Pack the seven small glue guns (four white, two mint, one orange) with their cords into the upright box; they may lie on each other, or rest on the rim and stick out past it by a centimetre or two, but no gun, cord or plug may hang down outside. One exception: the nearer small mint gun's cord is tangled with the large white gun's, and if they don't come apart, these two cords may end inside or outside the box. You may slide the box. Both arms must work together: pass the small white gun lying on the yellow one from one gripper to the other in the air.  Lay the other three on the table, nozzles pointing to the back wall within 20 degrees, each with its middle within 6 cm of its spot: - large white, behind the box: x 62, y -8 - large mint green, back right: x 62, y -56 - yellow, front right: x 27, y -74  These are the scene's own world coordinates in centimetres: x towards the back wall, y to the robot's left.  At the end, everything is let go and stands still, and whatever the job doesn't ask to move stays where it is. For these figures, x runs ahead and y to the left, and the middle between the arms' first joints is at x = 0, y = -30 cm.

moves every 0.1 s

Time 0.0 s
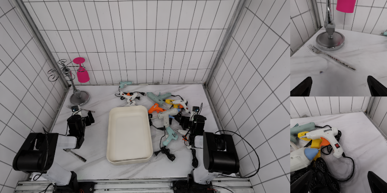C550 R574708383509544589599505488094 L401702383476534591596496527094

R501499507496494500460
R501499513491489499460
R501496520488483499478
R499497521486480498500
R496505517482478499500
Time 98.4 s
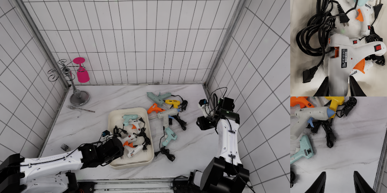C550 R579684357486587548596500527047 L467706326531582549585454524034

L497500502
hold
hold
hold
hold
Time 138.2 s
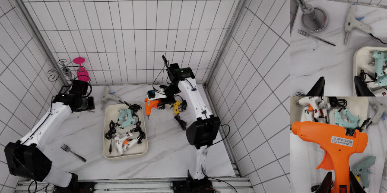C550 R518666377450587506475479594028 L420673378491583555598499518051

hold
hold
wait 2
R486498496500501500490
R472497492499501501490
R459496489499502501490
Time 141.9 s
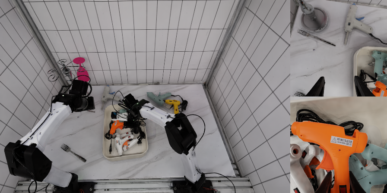C550 R470705364453588505502496600028 L420673378491583555598499518051

R497509490496502501490
R498510488495502500490
R499511487495502500490
R499510486494502499490
R500508485494501499490
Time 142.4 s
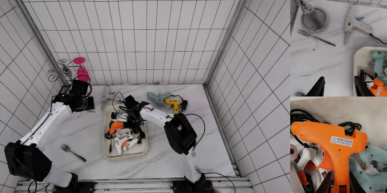C550 R469708366451587508504493600028 L420673378491583555598499518051

R501505485494501498490
R502506486494501498490
R502505486494501498490
R502505486494501498490
R502505487494501498490
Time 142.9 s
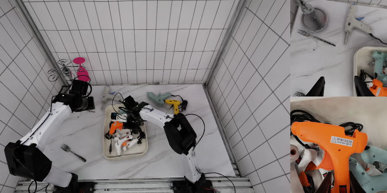C550 R468708365451587507505494600028 L420673378491583555598499518051

R503504488495500498490
R502503490496500499490
R502503491496499499490
R502502493497499499490
R502502495497499499490
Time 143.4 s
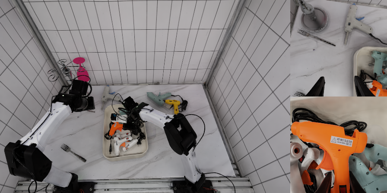C550 R469709363452587506506497600028 L420673378491583555598499518051

R501501497
hold
R498499500
R497499501
R497499502
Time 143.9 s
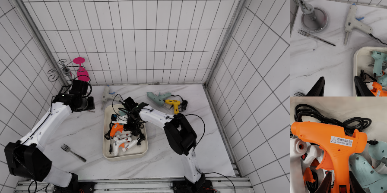C550 R470709362453588504506499600028 L420673378491583555598499518051

R497498503
R497498503
R497499503
R497499504
R498499503
R499499503
R499499503501500500524
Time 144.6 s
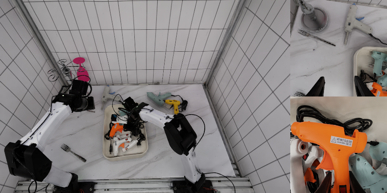C550 R469709361452588502505500600029 L420673378491583555598499518051

R499499503501500500524
R499500503502500500522
R499499509504501500500
R500498511505502500500
R500498511505502500500
R500498511505502500500
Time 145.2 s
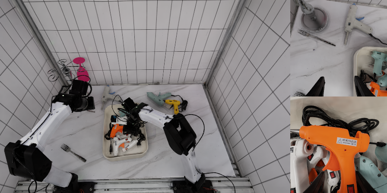C550 R469710359452588500504502600051 L420673378491583555598499518051

R500475510504502500500
R501452508503501500500
R510439507502504500500
R523442503500507499500
R541460499497514497500
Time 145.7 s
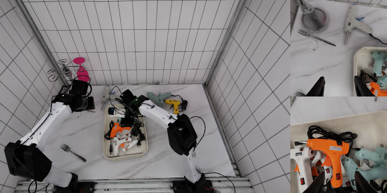C550 R468695364450587505507498600051 L420673378491583555598499518051

R551468502497521497500
R554473505499525498500
R555481505499526499500
R542488504499521499500
R541489507499521500500
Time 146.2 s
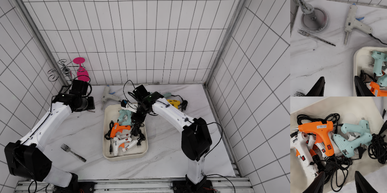C550 R486687367455588516533499595051 L420673378491583555598499518051

R541488510501522500500
R536489507501519500500
R539486510502520501500
R541487511503521501500
R536490508502518501500
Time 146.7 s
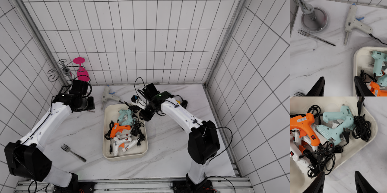C550 R500686371461589525554500584051 L420673378491583555598499518051

R539492510502520501500
R539493512503522501500
R533494509503518501500
R537495512502520500500
R538496514501521500500
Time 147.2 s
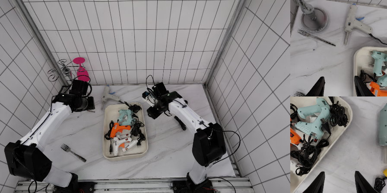C550 R512687376468589532571500570051 L420673378491583555598499518051

R533497511500518500500
R536501512499519499500
R537505512497520498500
R532506509497518498500
R535511512495519498500
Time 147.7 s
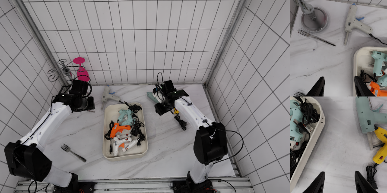C550 R525688382477590536585501552051 L420673378491583555598499518051

R536515513494520498500
R532513512495518498500
R535514513495519498500
R535513514495520498500
R531510513496518498500
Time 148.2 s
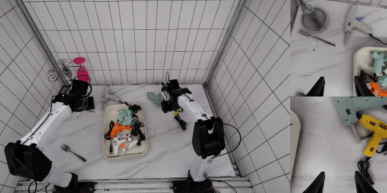C550 R536695388485593534595503533051 L420673378491583555598499518051

R534513513495519497500
R533513511495518497500
R532513511495518497500
R525509506496513498500
R521507504496512498500
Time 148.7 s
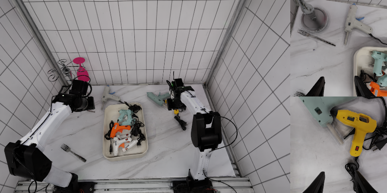C550 R546700393493595531599503514051 L420673378491583555598499518051

R518504503497510498500
R518504504497510498500
R518506502497509498500
R516505501497508498500
R515504500497508498500
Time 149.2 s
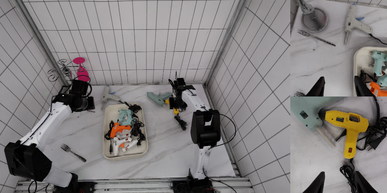C550 R550703396496596529600502506051 L420673378491583555598499518051

R514503501497507498500
R514503500497507497500
R514504500497507497500
R512503498498506498500
R510501497498504498500
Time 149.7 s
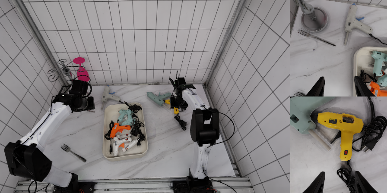C550 R553704398498596528600502500051 L420673378491583555598499518051

R508500496499503498500
R507500496499503498500
R507500496499503498500
R507500496499503498500
R506500496498502498500
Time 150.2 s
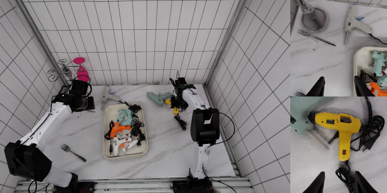C550 R554704397500596528600501499051 L420673378491583555598499518051

R505500496
R503499497
hold
hold
R499498501
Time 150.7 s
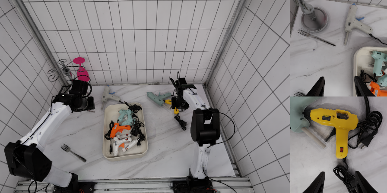C550 R555704396501597525600500498051 L420673378491583555598499518051

R499498502
R499498502
R499499502
hold
hold
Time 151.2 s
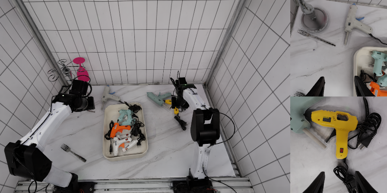C550 R555704397501597526600500498051 L420673378491583555598499518051

hold
R502515502
R504529504500499501500
R506539505500498501500
R505536504
R502531506
R498524508502497501500
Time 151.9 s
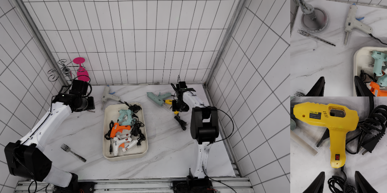C550 R557714398502597525600499497051 L420673378491583555598499518051

R498523507502497501500
R498524505
R498522503
R499519502
R499517501
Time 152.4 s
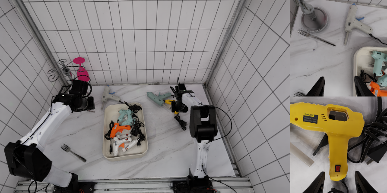C550 R557719400502596526600499497051 L420673378491583555598499518051

R499517501
R499518501
R499518500
R499515498
R499512497
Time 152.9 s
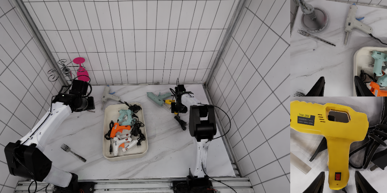C550 R557722401502596527600499497051 L420673378491583555598499518051

R499510497
R499509497
R499509497
R499508497
R499505499
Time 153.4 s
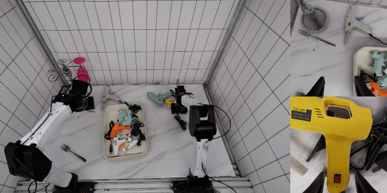C550 R557724400501596526600499498051 L420673378491583555598499518051

R498502500
R498502499
R499502499
R499502498
R499502498
R500502498
R500502498
R500501498
R500501498
R500501498
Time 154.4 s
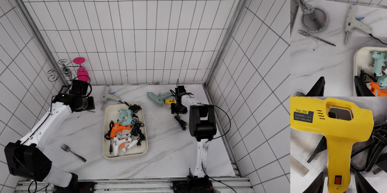C550 R557724400500596527600500499051 L420673378491583555598499518051

R500502498499500500460
R500501498500500500460
R500502498499500499466
R501501498499500499468
R501501498499500499468
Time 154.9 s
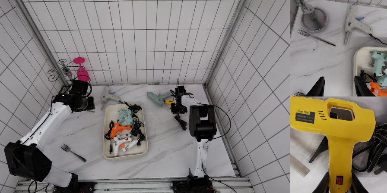C550 R557724401500596527600501499033 L420673378491583555598499518051

R501501498499500499468
R506494495499506499490
R512485492499512499490
R517478489499518499490
R522470486499522499490
R521471487500519498490
R519472491500515498490
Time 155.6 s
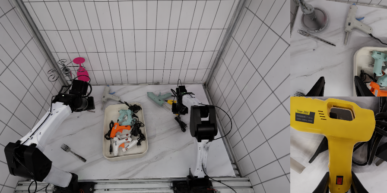C550 R558722398501597524599502486033 L420673378491583555598499518051

R516475495502510497490
R513476499503508497490
R513477499503507496490
R513477499503507496490
R512478501503505497490
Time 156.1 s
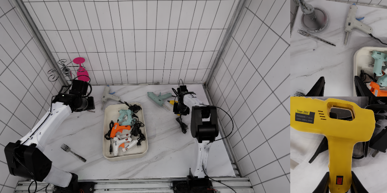C550 R561720395504598521598500480033 L420673378491583555598499518051

R507482505504503498490
R500487509505500499490
R495491511505498500490
R495493511505498501490
R496494510504498501490
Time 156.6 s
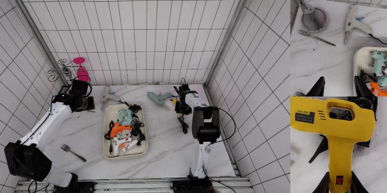C550 R564717395507597522597498476033 L420673378491583555598499518051

R496495508504498501490
R496497507503498501490
R496499504
R496500502
R497501501
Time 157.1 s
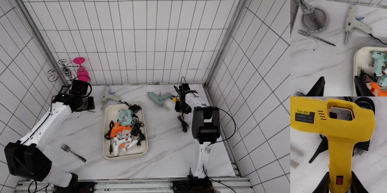C550 R564716397507597525597499476033 L420673378491583555598499518051

R497501500
R498501500
hold
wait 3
R508501493500508500490
R517501488500516500490
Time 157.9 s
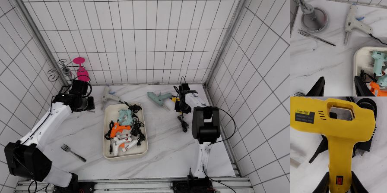C550 R563716397507596526597500476033 L420673378491583555598499518051

R524501482500524500490
R529502477499529500490
R534504475498532499490
R536506473498533498490
R532506469497532498490
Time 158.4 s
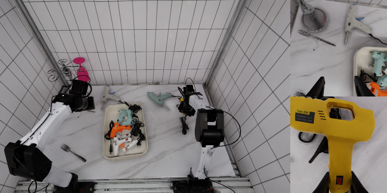C550 R570715392511596525588502452033 L420673378491583555598499518051

R530506466497532498490
R526505462497533498490
R525504457497533498490
R521505450496533498490
R518505445496533498490
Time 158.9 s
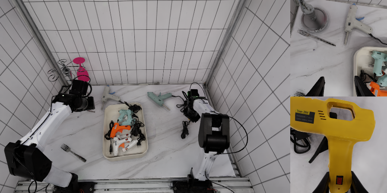C550 R577714380518596520563504423033 L420673378491583555598499518051

R515505442495533498490
R512505440495532498490
R511505451494526497490
R511509449493525497490
R511512449493524497490
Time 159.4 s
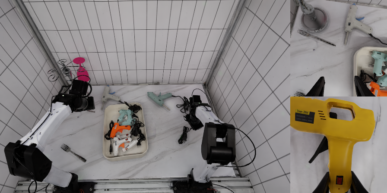C550 R578713365521597515538506408033 L420673378491583555598499518051

R510514450492521497490
R510516455493515497490
R510517461493510496490
R510519463493507496490
R510518468494506496490
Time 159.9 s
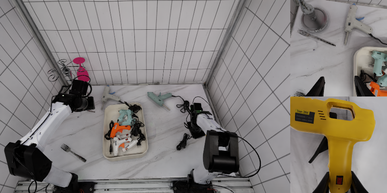C550 R578717353521597510527505404033 L420673378491583555598499518051

R511515474495505495490
R510513477495504495490
R510512478495504495490
R510512477494504496490
R510512476494504496490
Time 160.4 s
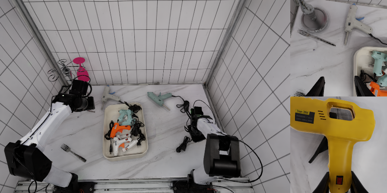C550 R578719350521597512526506404033 L420673378491583555598499518051

R510513476493503496490
R509512478493503496490
R509510481493503496490
R509509483494503496490
R509508483494503496490
